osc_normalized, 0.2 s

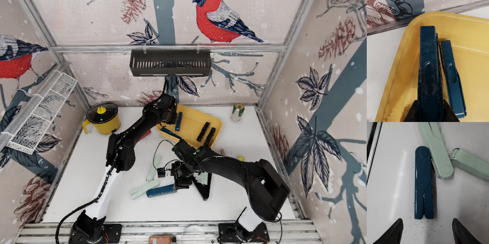R 189 -15 82, -8 49 -87, 98 18 1, 60. L 567 16 82, 57 -15 -80, -26 -97 0, 26. Camera -128 -54 869, 65 -1 -76, -1 -100 0

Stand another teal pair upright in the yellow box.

[0.000, 0.000, -0.004, -0.002, 0.005, -0.006, -0.33, 0.000, 0.000, 0.000, 0.000, 0.000, 0.000, 0.85]
